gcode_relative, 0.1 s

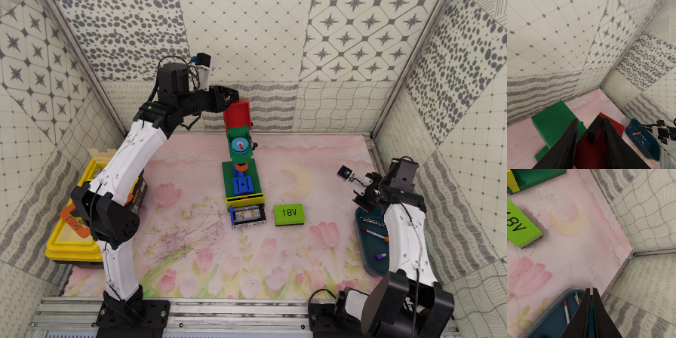R 331 -361 196, 67 14 -73, 66 -56 50, 6. L 512 32 408, 66 -70 -26, -59 -71 39, 35. Camera -120 -50 883, 60 2 -80, 2 -100 0

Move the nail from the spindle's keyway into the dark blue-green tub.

T1 G91 G1 X-3.9 Y-11.8 Z-6.4 A-1.3 B0.6 C0.5 S0.0
T2 G91 G1 X0.0 Y0.0 Z0.0 A0.0 B0.0 C0.0 S34.6
